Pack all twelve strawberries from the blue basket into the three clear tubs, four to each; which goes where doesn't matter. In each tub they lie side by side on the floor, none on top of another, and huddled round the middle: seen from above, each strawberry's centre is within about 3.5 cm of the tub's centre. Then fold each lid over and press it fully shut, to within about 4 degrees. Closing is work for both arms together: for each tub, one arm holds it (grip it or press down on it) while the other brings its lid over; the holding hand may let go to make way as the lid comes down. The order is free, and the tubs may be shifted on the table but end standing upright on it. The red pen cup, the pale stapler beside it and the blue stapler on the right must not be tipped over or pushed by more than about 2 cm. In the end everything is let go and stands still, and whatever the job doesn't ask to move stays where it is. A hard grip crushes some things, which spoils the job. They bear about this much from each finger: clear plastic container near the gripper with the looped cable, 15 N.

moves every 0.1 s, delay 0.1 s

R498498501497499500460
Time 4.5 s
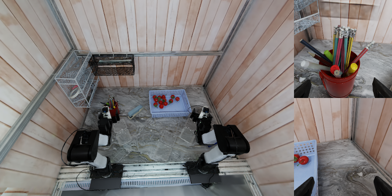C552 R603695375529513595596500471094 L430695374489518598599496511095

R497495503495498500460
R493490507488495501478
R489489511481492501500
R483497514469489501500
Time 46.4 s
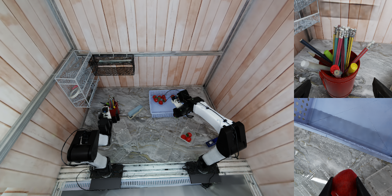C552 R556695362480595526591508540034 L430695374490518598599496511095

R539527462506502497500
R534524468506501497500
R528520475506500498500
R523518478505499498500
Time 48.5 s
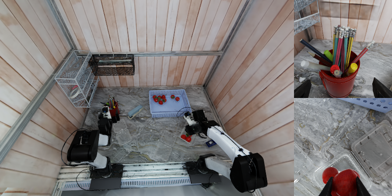C552 R575709342485593533594502535034 L430695374490518598599496511095

R499524503
R498521505
R498514506
R498505508
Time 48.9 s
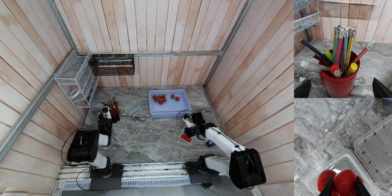C552 R575716341485594532593502535034 L430695374490518598599496511095

R498502506
R499502503
R499503501
R499503500498500499514
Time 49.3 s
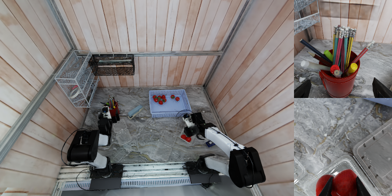C552 R575717343485593534593502536034 L430695374490518598599496511095

R499503499498500499509
R500502499
hold
hold
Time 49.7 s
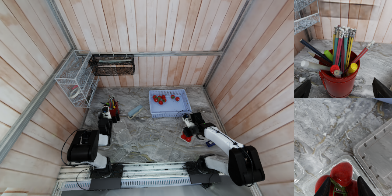C552 R575718342485593533593502536043 L430695374490518598599496511095

hold
hold
R500493500
R500487500
R499470508501501500511
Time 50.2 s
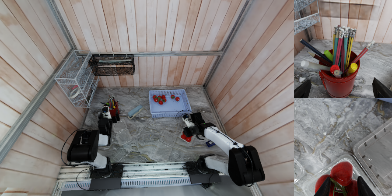C552 R575717342485594532593502535043 L430695374490518598599496511095

R498455515502501500511
R494453538503502499506
R492460555502504498500
R490473567500505496500
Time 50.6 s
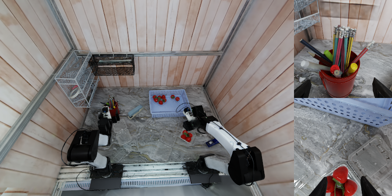C552 R573704351485592536594501535053 L430695374490518598599496511095

R491478573501506496500
R491484577503507496500
R491490580504507496500
R491504579503507496500
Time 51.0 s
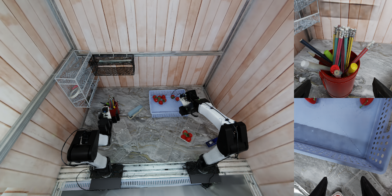C552 R569697377490592539595498530053 L430695374490518598599496511095

R490514578502507496500
R491521575503507496500
R491523574503507496500
R492520565503506496500
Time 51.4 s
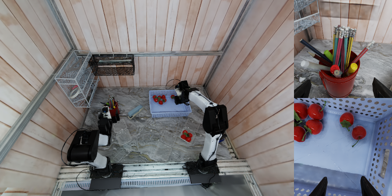C552 R565702403496591541597494524053 L430695374490518598599496511095

R493517559503506496500
R495514545502505497500
R496513535501504497500
R498511521499503498500
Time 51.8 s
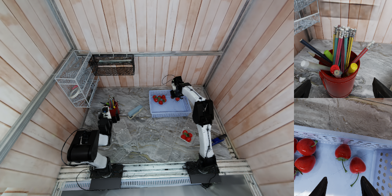C552 R562708424500589545598490519053 L430695374490518598599496511095

R499510513499502498500
R500507504498502498500
R500506501
R500504500
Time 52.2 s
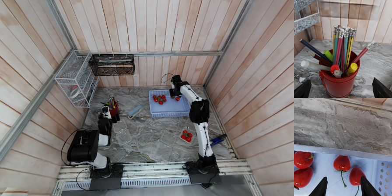C552 R561709428502589545598489518053 L430695374490518598599496511095

R499505500
R499505500
R499505501
R499504501
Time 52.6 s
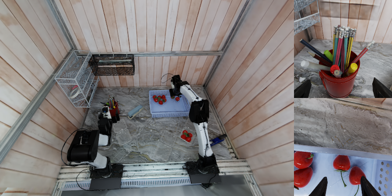C552 R561710428502589545598489517053 L430695374490518598599496511095

R500503501
hold
hold
hold
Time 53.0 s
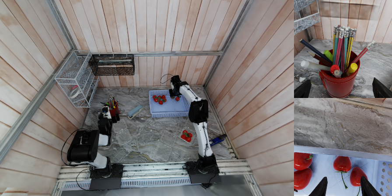C552 R561711428503590544598488517053 L430695374490518598599496511095

R500506503
R500513505
R500524510
R499532513
R500528513
R500519511503499501500
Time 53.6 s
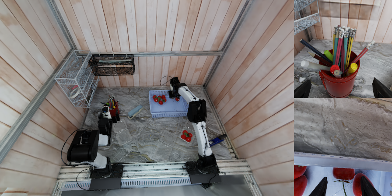C552 R561719430504590542598488517053 L430695374490518598599496511095

R500505510504499501500
R501497509504499501500
R501499505
R502499503
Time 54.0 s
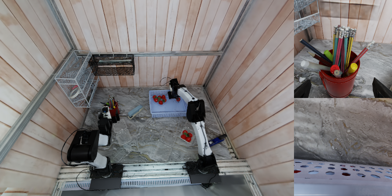C552 R560722432503590544598488517053 L430695374490518598599496511095

R502499503501499500495
R502500503501499500495
R501499503501499501493
R501500502501499501493
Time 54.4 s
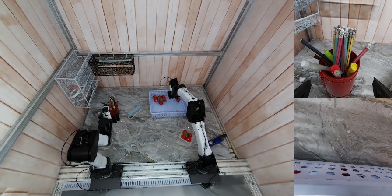C552 R560722432503590544598488517048 L430695374490518598599496511095

R500500501501499500493
R499501500500499500493
R500501498499500500493
R500502497499500500493
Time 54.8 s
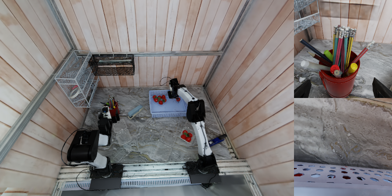C552 R560722433503589546598488517038 L430695374490518598599496511095

R500502497499500500493
R500502497499500500493
R500501498499500500493
R500500498499500500493
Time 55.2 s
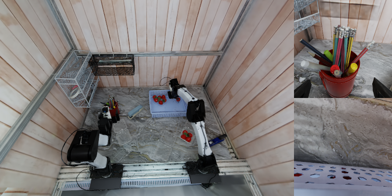C552 R560722433503589546598488518034 L430695374490518598599496511095

R500499499500500500495
R500499498500500500507
R500493497
R500487496
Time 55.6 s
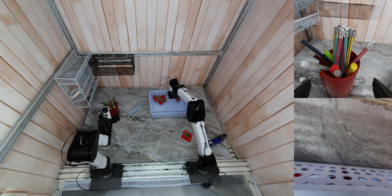C552 R560722433503589546598488518033 L430695374490518598599496511095

R500469493
R500451489
R495433472500499500500
R490418460503498501500
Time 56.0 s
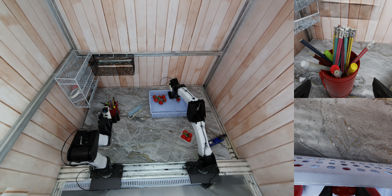C552 R560720430503591542598488518034 L430695374490518598599496511095

R482423441505496501500
R474436431505494501500
R471455427505494501500
R471464431505495501500
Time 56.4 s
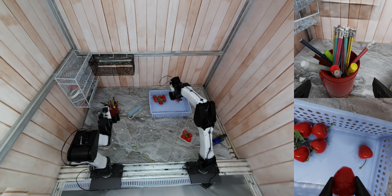C552 R556701408501591541596488525034 L430695374490518598599496511095

R474470432506496501500
R475471432507497502500
R475478430507497502500
R475486430507497502500
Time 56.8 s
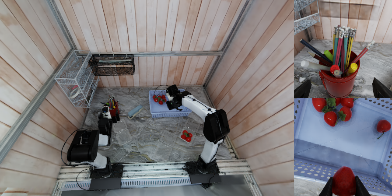C552 R547696382497592540593488535034 L430695374490518598599496511095

R476498431506498502500
R477507431506498502500
R478511433506499503500
R478512434506500503500
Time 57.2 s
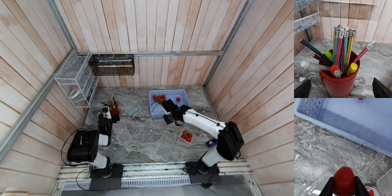C552 R539698355493592540589487544034 L430695374490518598599496511095

R477510438506501504500
R478510440506502504500
R481509448506503505500
R484508454506505505500
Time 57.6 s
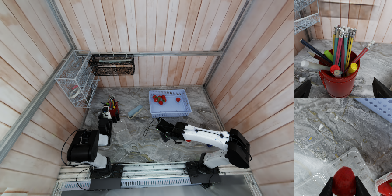C552 R532706330490592539584487553034 L430695374490518598599496511095

R488504466506506505500
R489501474505506505500
R493499485505507504500
R496499492504506503500
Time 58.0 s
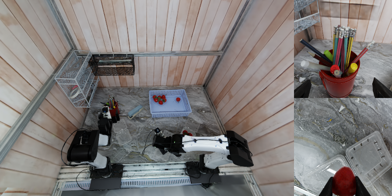C552 R528709316488591540583488555034 L430695374490518598599496511095

R499499498504506502500
R501499502504505501500
R501498504504504500500
R501498504504503500500
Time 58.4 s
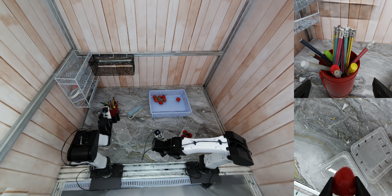C552 R526709313486590541585489552034 L430695374490518598599496511095

R501498504504503500500
R501497504504502500500
R501498504503502500500
R501498503
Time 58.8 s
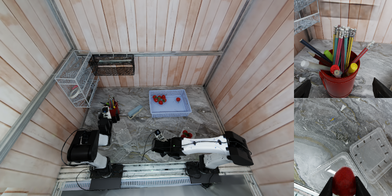C552 R526709313487590542585489551034 L430695374490518598599496511095

hold
hold
hold
hold
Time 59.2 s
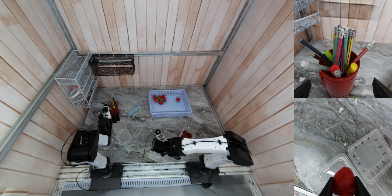C552 R527709314487589544586488549034 L430695374490518598599496511095

hold
R499506499
R498512499
R498522499
R497529500
R496524500
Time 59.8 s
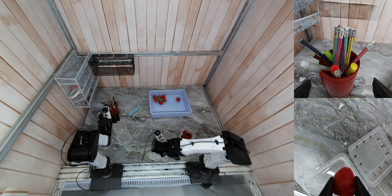C552 R527712314489589544586487549034 L430695374490518598599496511095

R494517501500500503500
R492507501500500504500
R494503501500500504500
R497501500
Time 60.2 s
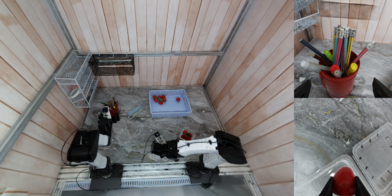C552 R526718314489589544586486549034 L430695374490518598599496511095

hold
R499501500499500501514
R500501500499500501509
R500501500499500500505
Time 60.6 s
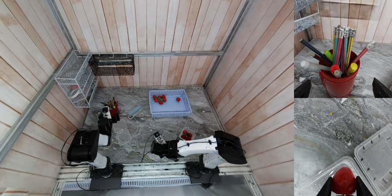C552 R526719314488589544586487549041 L430695374490518598599496511095

hold
hold
hold
hold
R500494499
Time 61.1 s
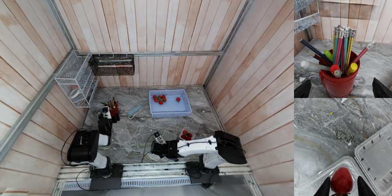C552 R526719314487589544586488550043 L430695374490518598599496511095

R500487499
R499470505500500501510
R498453511500501502510
R500452536499505504506
